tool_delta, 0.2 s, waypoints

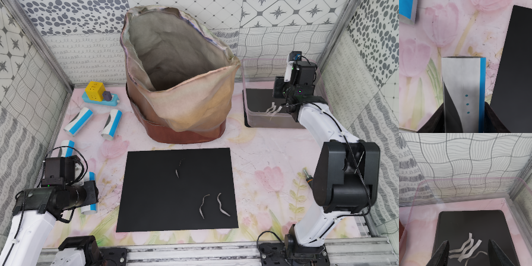R 282 634 621, 7 49 87, 100 0 -7, 43. L -369 740 259, -8 92 38, 97 -1 23, 41. Camera 850, -2 84 54, 100 3 0

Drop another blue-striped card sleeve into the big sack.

R493497487500501500501 L513506489500500500499
